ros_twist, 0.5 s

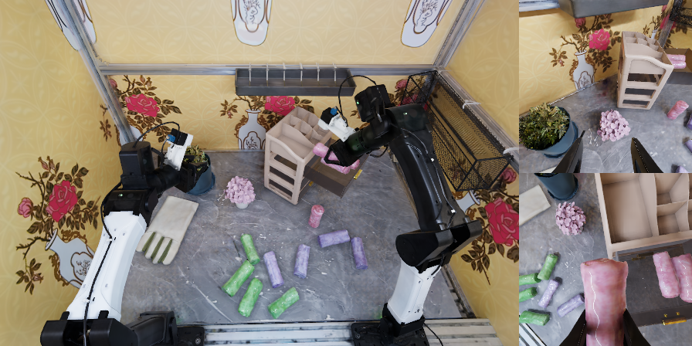R 384 -154 343, 38 40 -84, 68 -73 -4, 26. L 367 216 345, 77 -54 -35, -57 -82 0, 45. Camera -140 63 885, 65 -2 -76, -2 -100 1

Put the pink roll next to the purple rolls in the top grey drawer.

right_twist: {linear: {x: 0.139, y: -0.094, z: -0.151}, angular: {x: 0.02, y: 0.01, z: 0.01}}
right_gripper: {position: 0.000}
left_twist: {linear: {x: 0.000, y: 0.000, z: 0.000}, angular: {x: 0.00, y: 0.00, z: 0.00}}
left_gripper: {position: 0.045}
